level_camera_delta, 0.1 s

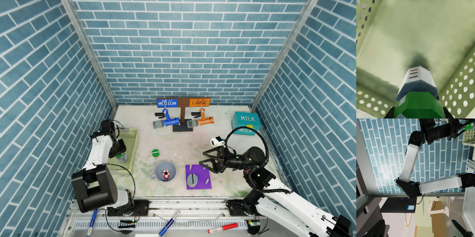R 109 561 258, -100 -9 5, -9 99 -8, 72. L -331 767 386, -9 98 18, 86 -1 50, 46. Camera 883, 1 77 64, 100 -1 0

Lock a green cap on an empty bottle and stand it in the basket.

R500500500500500500499 L503516499499501500454
